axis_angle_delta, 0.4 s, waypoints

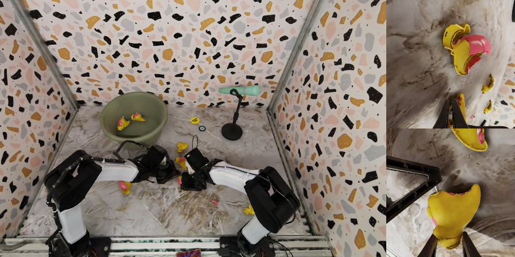R 223 -74 36, 11 42 -90, 13 -90 -41, 31. L 291 -36 28, 26 -65 -72, 20 -69 70, 4. Camera -161 -72 876, 65 -4 -76, -2 -100 3

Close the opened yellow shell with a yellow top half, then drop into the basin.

right position: -0.4 -0.1 -1.0; rotation: -0.80 0.55 0.24 2.0; gripper: 4.1
left position: -0.2 0.0 0.0; rotation: -0.26 0.96 -0.03 0.8; gripper: 0.0
